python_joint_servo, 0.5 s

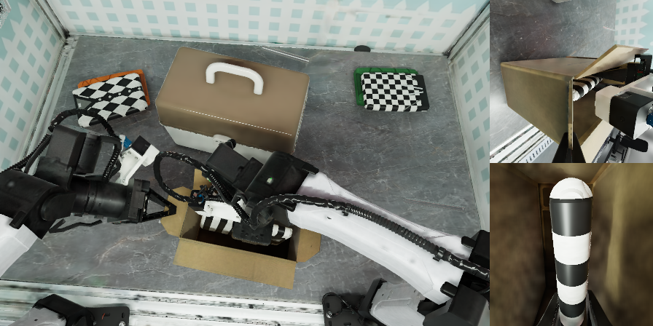R joints 54 90 77 -69 -5 -23, 171 -52 153, 1 14 -99, 97 -23 -2, 19. L joints -23 68 57 -54 47 -24, 187 91 211, -2 -78 -62, -16 -61 78, 2. Camera 19 -34 807, 39 -2 -92, -4 -100 1
right.servo_j([0.950, 1.573, 1.341, -1.212, -0.079, -0.403])
right.gripper.move(0.019)
left.servo_j([-0.407, 1.184, 0.991, -0.940, 0.818, -0.414])
left.gripper.move(0.002)

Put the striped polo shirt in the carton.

right.servo_j([0.946, 1.593, 1.409, -1.328, -0.091, -0.378])
right.gripper.move(0.030)
left.servo_j([-0.405, 1.185, 0.991, -0.949, 0.811, -0.416])
left.gripper.move(0.000)
